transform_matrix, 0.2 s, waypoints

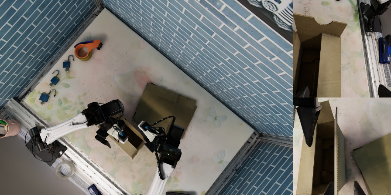R 380 -71 218, -12 66 -74, 97 -8 -22, 23. L 273 21 209, -33 -65 -68, -93 7 37, 89. Camera 445 -27 1355, 6 5 -100, 62 -79 0
right matrix: 0.205 0.972 -0.115 0.380 0.744 -0.078 0.663 -0.071 0.636 -0.222 -0.740 0.218; gripper: 0.023
left matrix: 0.194 -0.926 -0.325 0.273 -0.753 0.072 -0.654 0.021 0.629 0.372 -0.683 0.209; gripper: 0.089

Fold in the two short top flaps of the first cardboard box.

right matrix: 0.217 0.968 -0.124 0.377 0.749 -0.084 0.657 -0.072 0.626 -0.236 -0.744 0.215; gripper: 0.024
left matrix: 0.193 -0.926 -0.324 0.273 -0.752 0.072 -0.655 0.021 0.630 0.371 -0.683 0.209; gripper: 0.090
